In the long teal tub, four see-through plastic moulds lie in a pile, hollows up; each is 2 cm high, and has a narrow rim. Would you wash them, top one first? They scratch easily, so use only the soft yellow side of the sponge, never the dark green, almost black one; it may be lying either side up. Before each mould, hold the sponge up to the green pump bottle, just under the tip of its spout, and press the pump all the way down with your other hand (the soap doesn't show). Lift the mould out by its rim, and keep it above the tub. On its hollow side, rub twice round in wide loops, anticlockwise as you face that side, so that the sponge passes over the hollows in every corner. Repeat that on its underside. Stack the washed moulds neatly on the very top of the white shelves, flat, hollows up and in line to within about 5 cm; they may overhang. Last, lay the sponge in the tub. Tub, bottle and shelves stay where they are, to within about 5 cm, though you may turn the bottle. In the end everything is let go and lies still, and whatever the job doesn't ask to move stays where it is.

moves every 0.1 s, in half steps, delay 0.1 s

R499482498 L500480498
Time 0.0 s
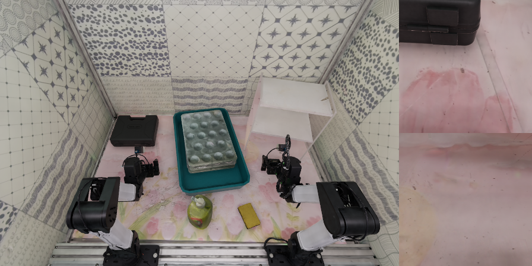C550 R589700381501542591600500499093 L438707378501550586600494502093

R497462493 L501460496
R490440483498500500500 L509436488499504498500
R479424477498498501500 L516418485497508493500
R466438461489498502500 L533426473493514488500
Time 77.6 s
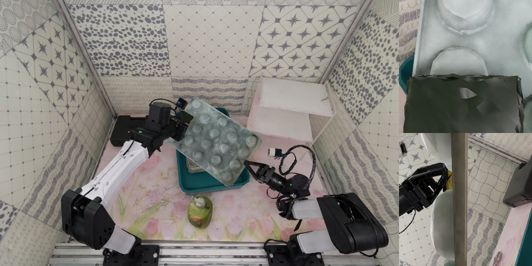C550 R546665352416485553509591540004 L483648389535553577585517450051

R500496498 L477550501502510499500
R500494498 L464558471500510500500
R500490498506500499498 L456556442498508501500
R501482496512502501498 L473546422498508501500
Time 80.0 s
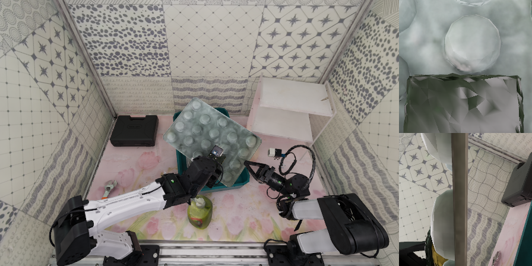C550 R546666352417485553509591540003 L515663351541548578582518446051

R500494498 L563540443495500505500
R500494498 L547540456492502506500
R500494498 L545532482492500506500
R500494498 L549520501494498507500
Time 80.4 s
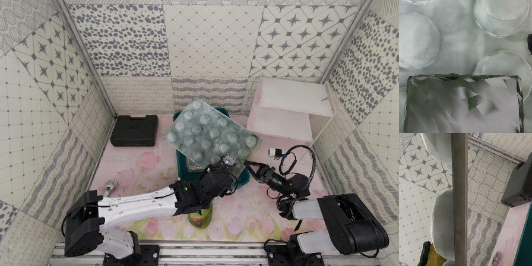C550 R546666353417485553509591540003 L525665343542548577582517445051

R500494498 L556508525494498507500
R499494498 L556502542496500509500
R499494498 L546502548496502509500
R499494496 L542498555494502509500
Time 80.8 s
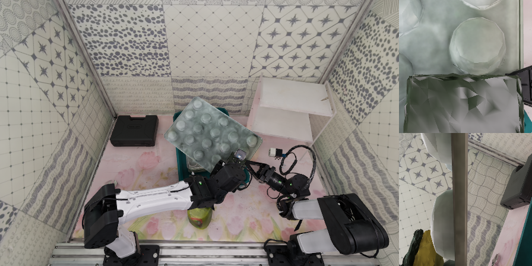C550 R547666353417485554510591540003 L535662348540548578583516447051

R499492496 L542496559494504509500
R499492496 L542498555493506511500
R499492496 L543502553495506511500
R499492498 L545504554495508513500
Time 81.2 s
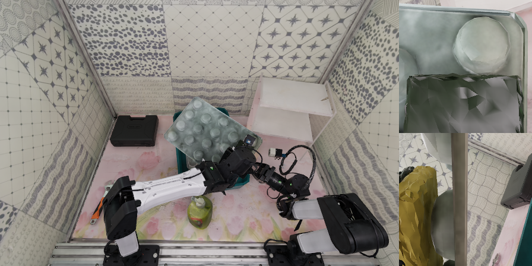C550 R547666353417485554509591539004 L542656358540547579584515449051

R499494498 L535510541495508511500
R499494498 L535512543493506511500
R499492498 L535512543493506513500
R499492498 L523508553493506511500
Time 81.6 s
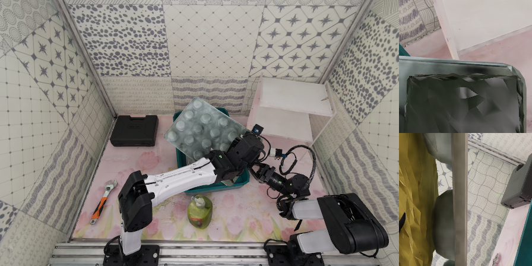C550 R546666353417485554509591539004 L549652366540547579584516448051

R500494498 L501512556493506513500
R500494498 L463518553493506513500
R500494498 L440520554493506513500
R500494500 L426524552493506513500
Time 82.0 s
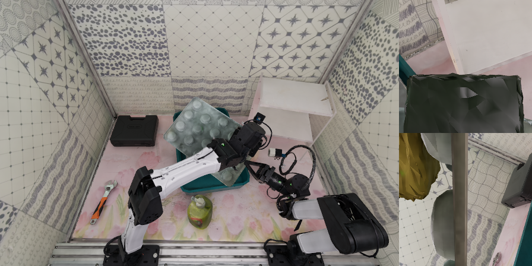C550 R546666353417486554509592539004 L550649375540547578584515448051

R500488498508500500497 L438522535495506513500
R502484499510500500497 L434516536495506511500
R502484499510502500497 L432516535496506509500
R502484499510502500498 L423514539496508509500
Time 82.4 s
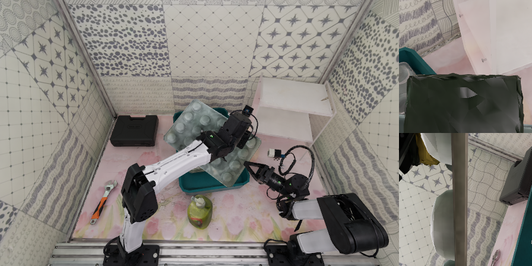C550 R546667353417487554509592537003 L541648382539549578584515448051

R502482500510502500498 L433514531498506510500
R502482499510500500498 L434512534498506510500
R502482499510500500498 L438512535496508507500
R502482499510500500498 L429508541496508507500
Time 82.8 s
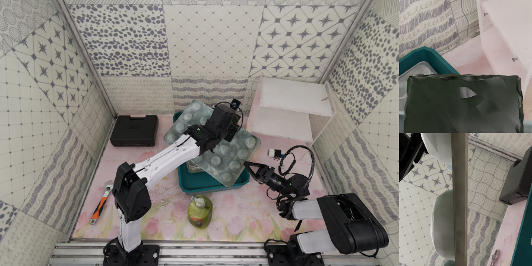C550 R546667353417487554509592537003 L531647389539549578584516448051

R500482498510500500498 L436510534496506507500
R500482498510500500498 L436510534496506507500
R500482498510500502498 L438510535496508507500
R500482498510500502498 L430506543496508507500
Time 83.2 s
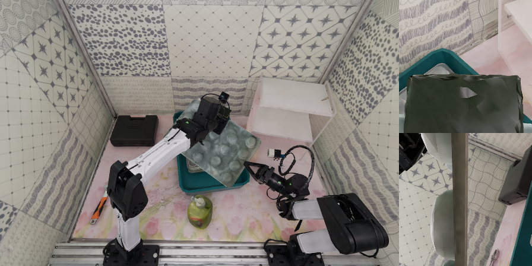C550 R546667353417487554510592537003 L521645396539549578584516448051

R500480498510500502498 L441504533496506507500
R500478498512500503498 L440502535496506507500
R500480498510500502498 L449502535496510507500
R500484498510500502498 L440504543494510507500
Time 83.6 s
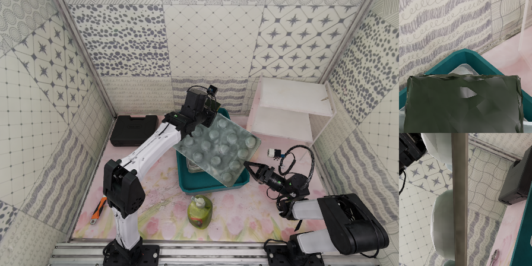C550 R546667353417487554510592538003 L510643403538549579584517449051

R501488496508500502498 L454514537494508507500
R501492496 L451532515492510506500
R500492498 L446546493490512506500
R500492498 L456546487490512506500
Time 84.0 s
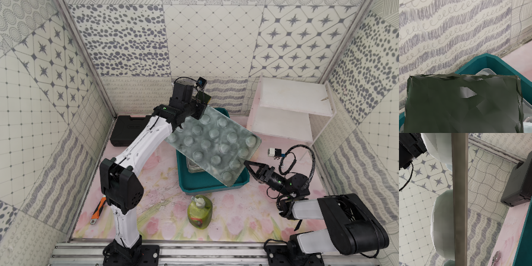C550 R546666353416486553510592539003 L501640410537548579585517449051

R500488498508502502498 L448542467493508504500
R503482497510502502498 L453540448497508503500
R505482497512502503498 L449546428497508503500
R505480497512502503498 L447544428497506503500
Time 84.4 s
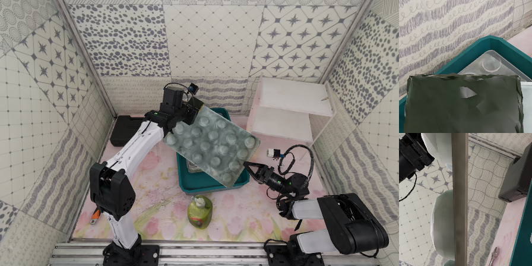C550 R546668353416488553510593537003 L493645405538551578584517448051

R503480497512502503498 L449542430500506502500
R501480496512502503498 L452542433500508502500
R501480496512502503498 L451542431500508502500
R503480497512502503498 L451542431500508502500
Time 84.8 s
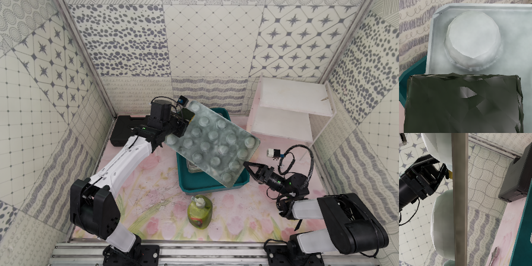C550 R546668353416488553510593537003 L483651394537551578584517449051

R505480497512502503498 L453544431498508501500
R503480497512502503498 L477544425498508501500
R501482496512502503498 L498544421498510501500
R501482496510502502498 L511540435498510501500
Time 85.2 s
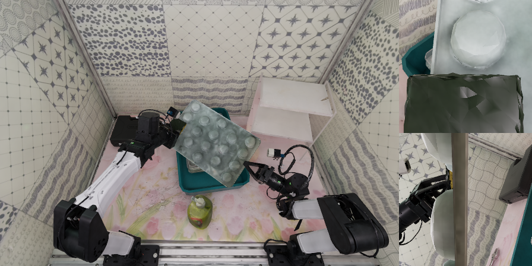C550 R546667353416487553510592537003 L475655384536551578584518449051

R501484496510500502498 L528532449498508501500
R501484494510500500498 L540526462498506500500
R499486494508498500498 L543526467
R497486493508498500498 L534526469
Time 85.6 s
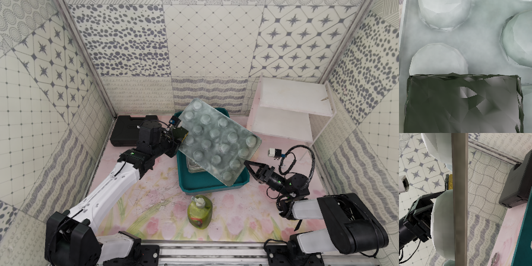C550 R546667353417486555510592538003 L479657377538550578583518447051

R497486493508496500498 L525524473
R497486493508498500498 L520522476
R499486494508498500498 L520522478
R497488493508498500498 L520522478
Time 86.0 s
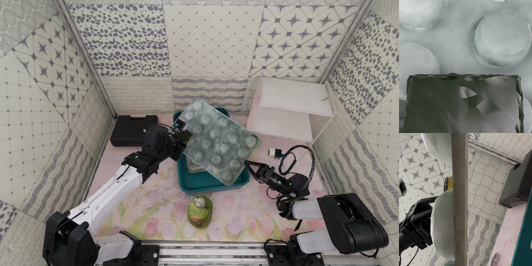C550 R546667353417486555510592538003 L483658374538550578583518447051

R499488494506498499498 L520524476496504501500
R499490496506498501498 L520524476496504501500
R499490496 L515524479494504501500
R499494496 L510528482494504501500
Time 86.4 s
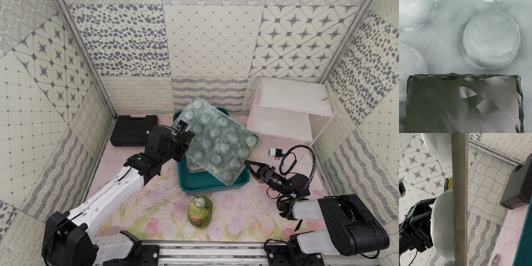C550 R546666353417486554510591539003 L485657373538549579584519448051

R499494496 L506528485494504501500
R499494498 L506528485493506503500
R499494496 L506526485493506503500
R499494498 L506526485493506503500
R500492498 L505524487493506503500
